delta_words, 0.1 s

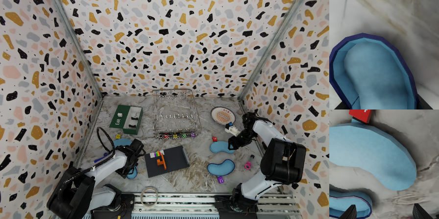R 426 793 385, -13 99 -2, 91 12 40, 64. L -202 844 276, -22 97 12, 49 1 87, 68. Camera 870, 1 77 64, 100 -2 0

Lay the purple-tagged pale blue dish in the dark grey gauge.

R left 32 up 14 near 44 tipaway 4 ccw 30 tipleft 5 open 11 L right 6 up 30 near 6 tipnear 6 cw 22 tipright 2 close 12
